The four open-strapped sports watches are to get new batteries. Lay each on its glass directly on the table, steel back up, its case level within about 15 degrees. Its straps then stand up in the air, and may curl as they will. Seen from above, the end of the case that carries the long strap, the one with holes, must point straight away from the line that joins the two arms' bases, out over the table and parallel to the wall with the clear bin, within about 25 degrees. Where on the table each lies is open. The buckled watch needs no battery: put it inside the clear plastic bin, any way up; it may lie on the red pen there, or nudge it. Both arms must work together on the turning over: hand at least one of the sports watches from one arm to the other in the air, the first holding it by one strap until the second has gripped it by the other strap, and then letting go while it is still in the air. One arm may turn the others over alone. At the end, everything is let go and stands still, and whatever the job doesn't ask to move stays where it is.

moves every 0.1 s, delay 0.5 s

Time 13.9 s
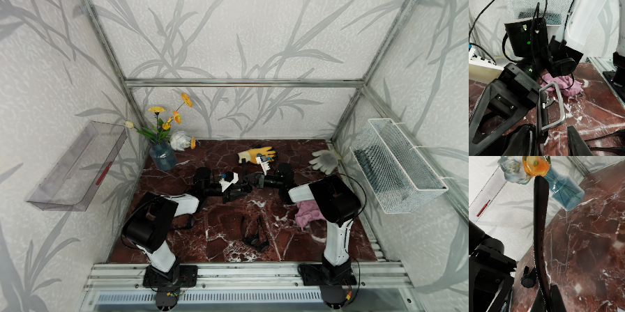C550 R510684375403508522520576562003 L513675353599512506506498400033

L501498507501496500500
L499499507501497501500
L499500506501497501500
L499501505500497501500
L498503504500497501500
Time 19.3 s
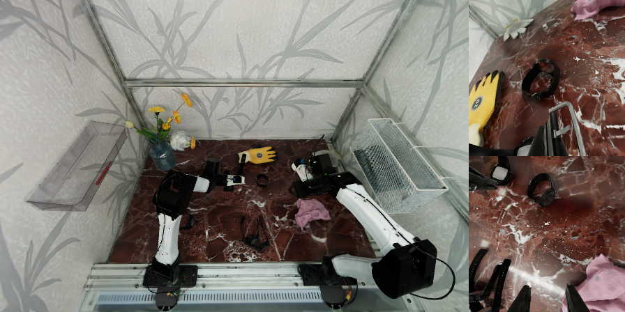C550 R564677353469587537593519533032 L513705381591537517497547412003

R509486489500502493500 L500499499499500500505
R508486489500502493500 L501499499
R508487489500502494500 L501499499
R506488490500502496500
R504489492
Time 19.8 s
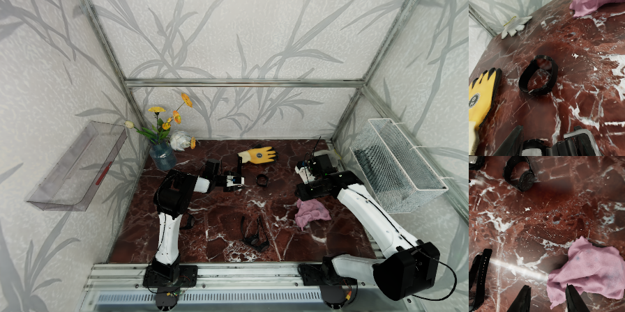C550 R570677350483592535595507529032 L513706381591538516497546411047

R501488493
R500488494
R499488494
R499488495
R499489496
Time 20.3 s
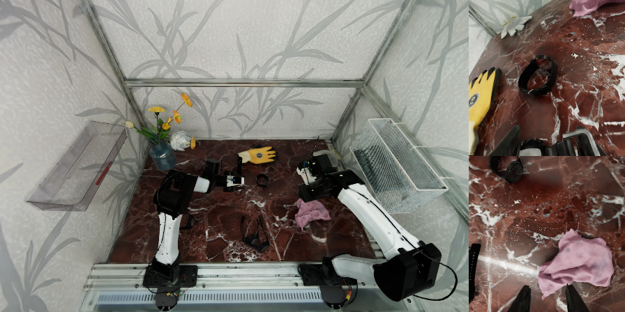C550 R573676348490594534596500528032 L513706381591538516497545411049

R499494497
R499499498
R500501499
hold
hold
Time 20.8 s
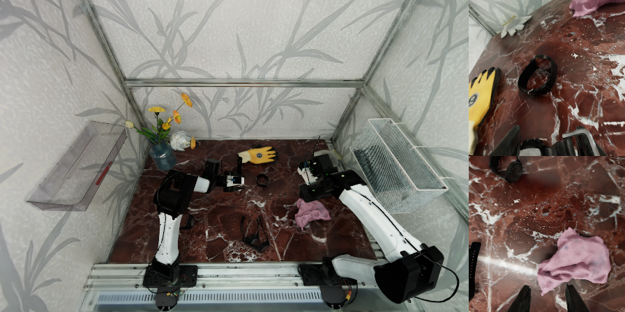C550 R573674348491593535596499528032 L513706381591538516497545411049

hold
L488496499
L477492498
L469489495
L467485492
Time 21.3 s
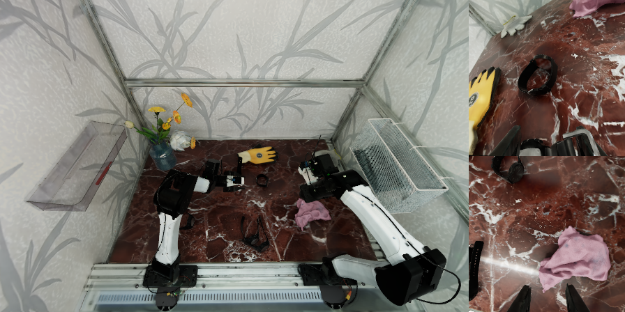C550 R573673347491593535596500527032 L513706381591538516497545411049

L476486486496498500500
L484489482489493502500
L490492480483489503483
L491493483480485504483
L493495486478483505490
L493499485477482505500
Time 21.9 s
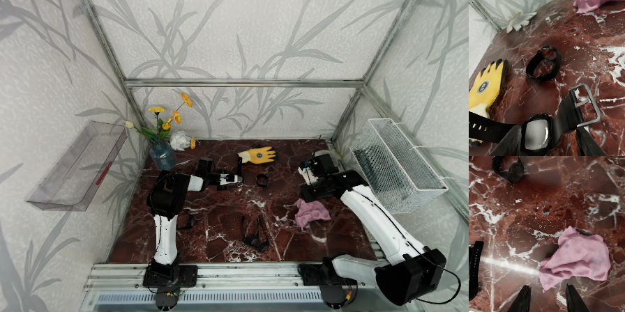C550 R573673347491593535596500527032 L504704382591538519500544410050

L493501485476481506500
L492503484476481507500
L492504484476481507500
L491505483476481507500
L491507482475480507500
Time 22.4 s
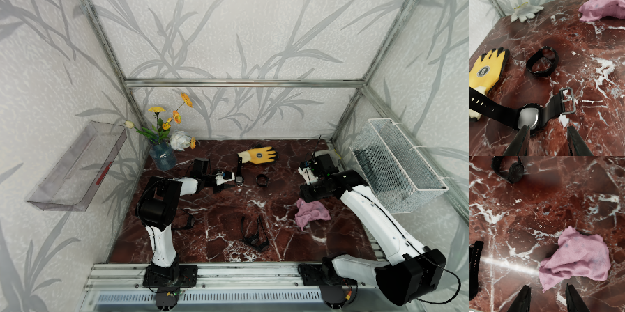C550 R573673347491593535596500527032 L500698377587544523512527404033

L490507482475481508500
L491507481475481508500
L491507481475481508500
L492504482476482508500
L493501484477482508500
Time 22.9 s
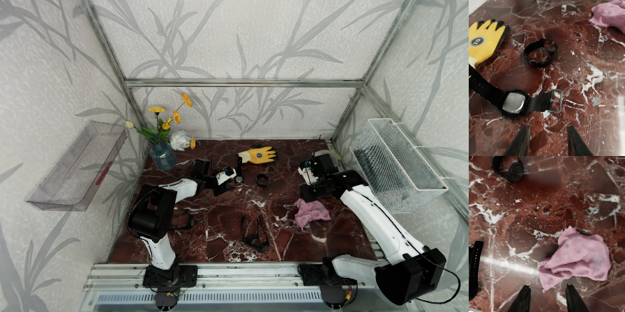C550 R573673347491593534596500527032 L498696372579555527531502405033

L493500485478482509500
L493500484478482509500
L494501482478483509500
L494502481478483509500
L495501480478483510500
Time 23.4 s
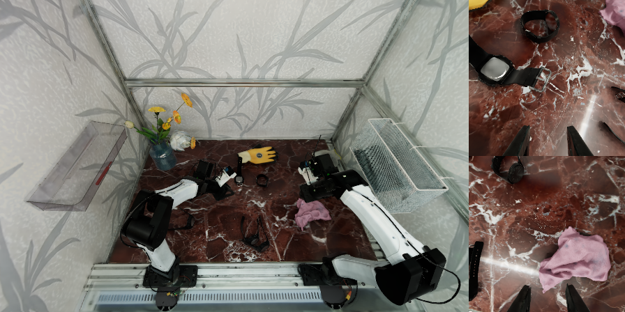C550 R573673347491593535596500527032 L497698364569569522550476417033

L495502479478483510500
L496503478477483510500
L496505476477483511500
L497507475476484512500
L497509474476484512500
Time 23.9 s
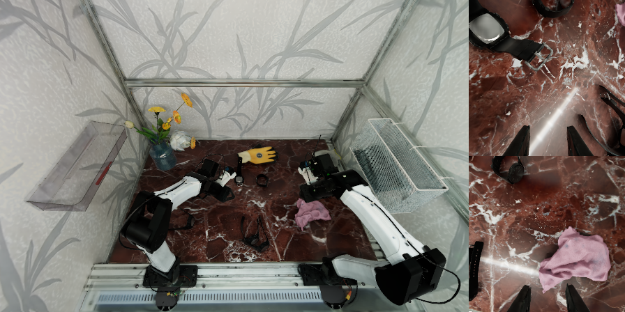C550 R573673347491593535596500527032 L496699358560579513567460437033

L498511472475484513500
L498512470475484514500
L500510469475484514500
L502509468476484515500
L503508467476484515500
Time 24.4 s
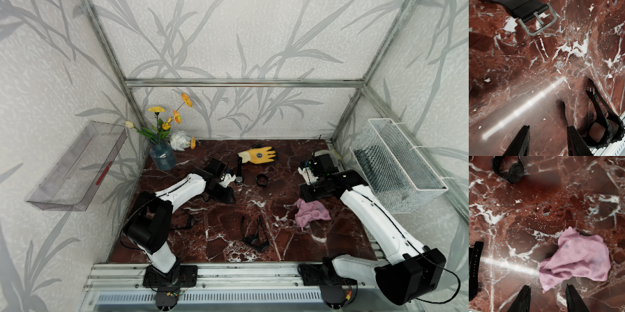C550 R573673347491593535596500527032 L498697350551586501580453462033

L504508465476484516500
L505507466477485515500
L505506467479486514500
L504505470482488512500
L503503475485490511500
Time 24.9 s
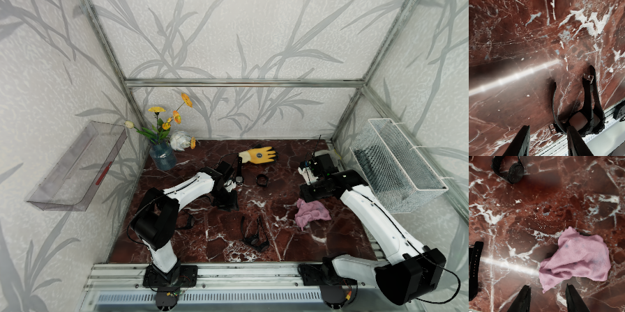C550 R573673347491593535596500527032 L501699339542589484589456490033

L502503479487491510500
L502503482489493509500
L501503484490494508500
L500504485491495507500
L500504486491496507500
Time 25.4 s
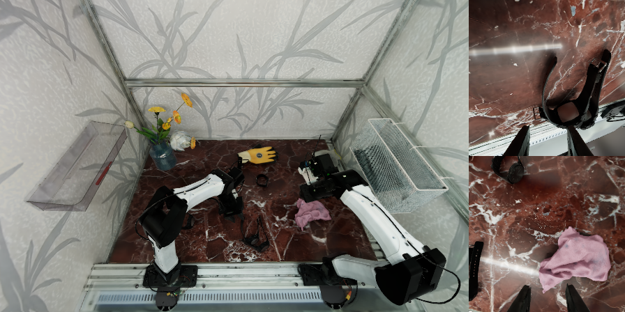C550 R573673347491593535596500527032 L505700329535589470594468512033

L499504485492497507500
L499503486492497507500
L497503489493498506500
L496503492495499505500
L495504494496500504500
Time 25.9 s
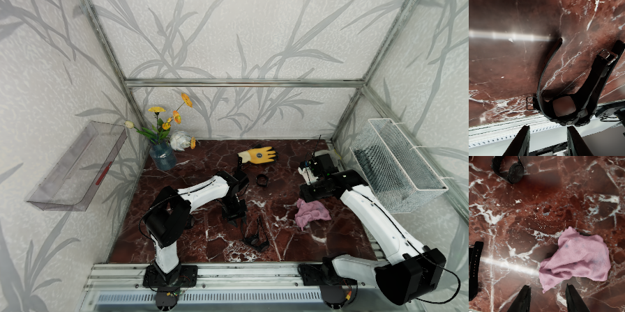C550 R573673347491593535596500527032 L508700324532588465594475523033

L495504494496500504500
L495504494496500504500
L495504494496500504500
L495504495497500504500
L497502496498500503500
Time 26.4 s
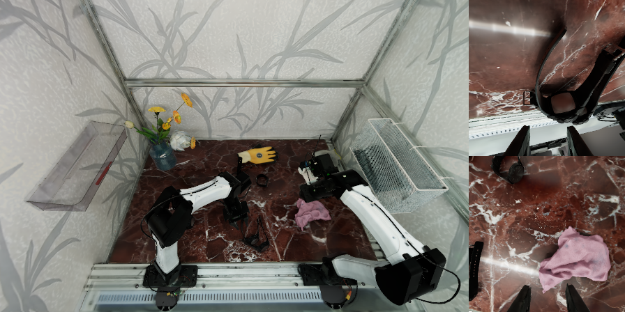C550 R573673347491593535596500527032 L509699322531587462594478527033

L498501498
hold
hold
hold
hold
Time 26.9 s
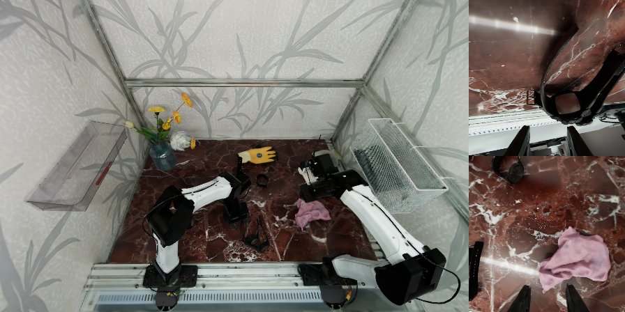C550 R573673347491593535596500527032 L508700321529587459594481528033

L503512497501500498500
L506523492501500497500
L507536490
L507541490
L509533496501499497500
L508524499502499496500
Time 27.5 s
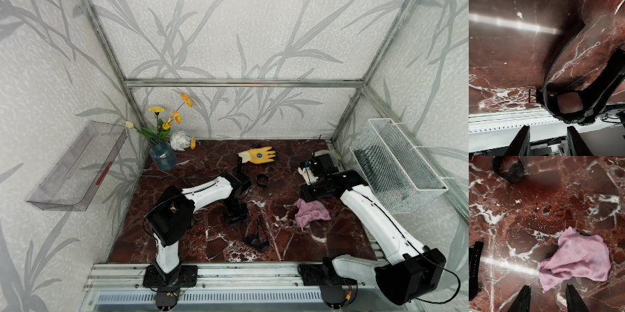C550 R573673347491593535596500527032 L508700320528587459594482528033

L508512501502499496500
L505507501502499497500
L503505499
L501504498
L499504497
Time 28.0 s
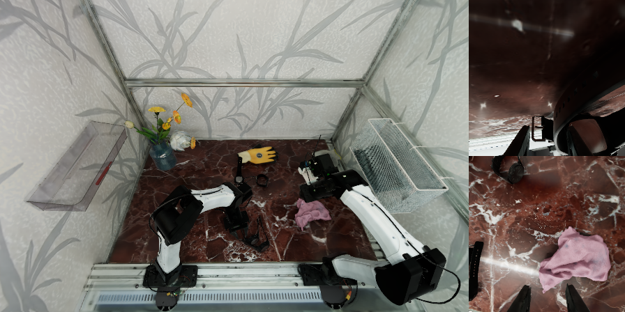C550 R573673347491593535596500527032 L509712316527587458595483527033

L498504497
L498503497499500499467
L500501499499500499467
L501500500500500499487
hold
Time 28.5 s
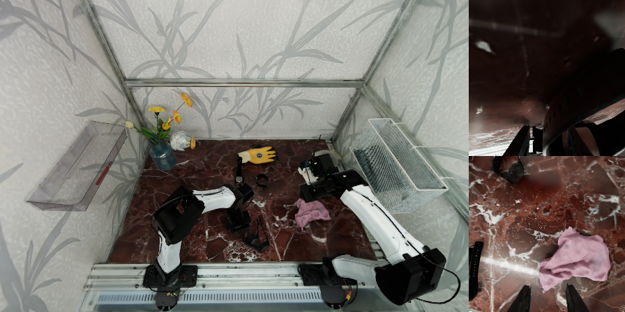C550 R573673347491593535596500527032 L511714317530587460594480527033

hold
hold
L500488500
L500477500
L500456500
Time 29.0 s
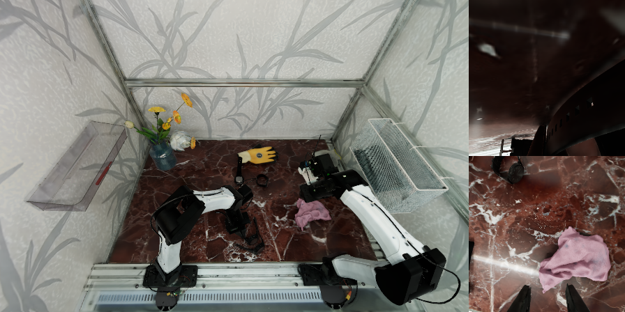C550 R573673347491593535596500527032 L510715317530587460594480528003

L502436502
L503443503502501497498
L500462500
L495484495
L495492495
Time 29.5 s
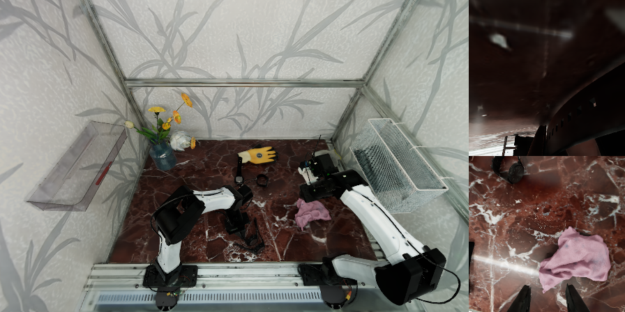C550 R573673347491593535596500527032 L510714316529586459594482528003

L498493498
L499493500
L500493501
L502493501
L502494502
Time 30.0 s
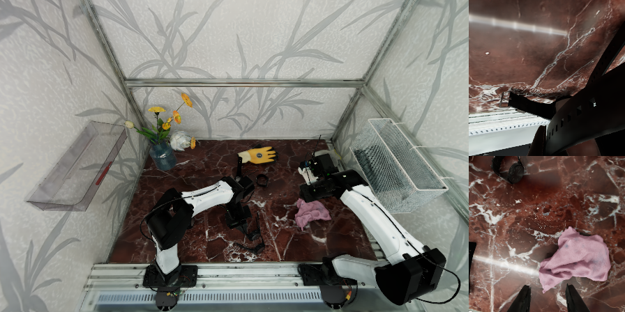C550 R573673347491593535596500527032 L511700317530586460594480528003

L502495502
L502496502
L501498501
hold
hold
